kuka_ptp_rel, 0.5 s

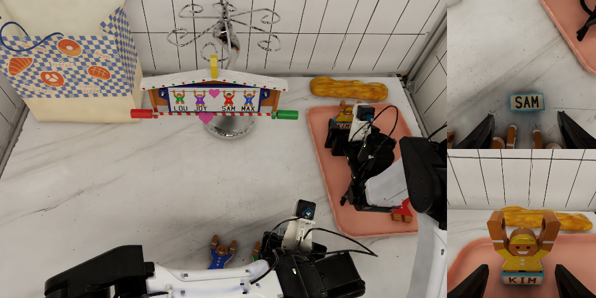R joints -4 134 54 71 -3 -1, 539 -330 37, 99 -1 -17, -1 -100 1, 74. L joints -76 122 86 -29 -38 -52, 216 -139 55, 67 -18 -72, -27 -96 -1, 68. Camera 4 5 714, 56 -1 -83, -1 -100 1

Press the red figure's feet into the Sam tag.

R: PTP_REL {A1 -1.11, A2 -14.41, A3 -12.54, A4 -6.63, A5 -0.64, A6 0.08}
R: GRIP(75.0)
L: PTP_REL {A1 1.49, A2 1.56, A3 5.66, A4 -7.33, A5 5.09, A6 -0.38}
L: GRIP(68.5)
